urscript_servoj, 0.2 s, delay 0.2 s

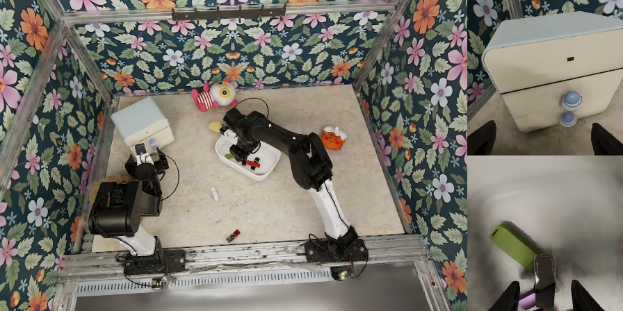R joints 37 132 111 -59 -1 -8, 387 -13 29, 9 9 -99, 71 -70 0, 48. L joints -1 93 14 65 -18 -1, 371 351 101, 93 29 -23, 28 -96 -8, 92. Camera -151 41 994, 49 -2 -87, -6 -100 -1
servoj([0.6511, 2.3113, 1.9311, -1.0255, -0.0092, -0.1395]) # right
rq_move(123) # right
servoj([-0.0092, 1.6244, 0.2519, 1.1407, -0.3141, -0.0156]) # left
rq_move(0) # left

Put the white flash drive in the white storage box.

servoj([0.6512, 2.3116, 1.9440, -1.0356, -0.0091, -0.1395]) # right
